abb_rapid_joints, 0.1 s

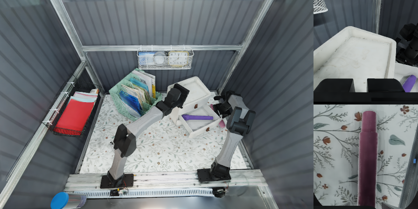R joints -24 130 107 -59 -6 -29, 393 -483 37, 16 4 -99, 9 -100 -2, 58. L joints -48 119 111 -12 0 1, 415 -149 254, 64 -69 -33, -74 -68 -1, 0. Camera -107 54 899, 62 -3 -79, -6 -100 -1
T_ROB_R: MoveAbsJ [-23.9,129.6,106.6,-59.4,-5.9,-28.9], vmax, fine, tool0;
T_ROB_R: g_MoveTo 57.8;
T_ROB_L: MoveAbsJ [-47.6,119.2,111.2,-11.7,-0.3,0.6], vmax, fine, tool0;
T_ROB_L: g_MoveTo 0.0;

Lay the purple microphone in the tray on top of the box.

T_ROB_R: MoveAbsJ [-23.7,128.9,116.0,-67.6,-6.1,-24.5], vmax, fine, tool0;
T_ROB_R: g_MoveTo 47.5;
T_ROB_L: MoveAbsJ [-47.5,119.9,109.0,-13.0,-0.5,0.2], vmax, fine, tool0;
